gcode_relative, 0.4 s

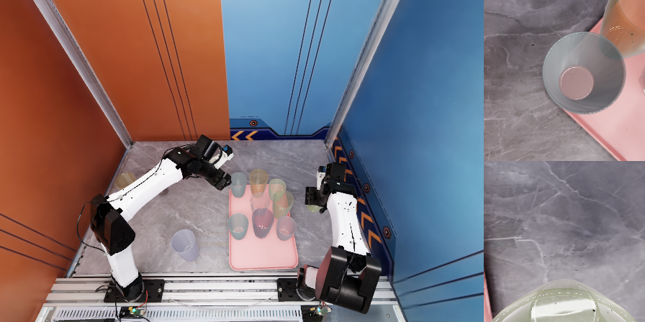R 292 -381 139, 42 -6 -90, -14 -99 0, 72. L 366 2 200, 36 -38 -85, -71 -70 1, 93. Camera -127 -87 880, 64 1 -77, -1 -100 -1

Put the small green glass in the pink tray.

T1 G91 G1 X-73.3 Y58.9 Z43.5 A0.2 B-3.2 C24.3 S58.0
T2 G91 G1 X-22.7 Y112.1 Z16.8 A2.4 B2.5 C18.9 S93.5
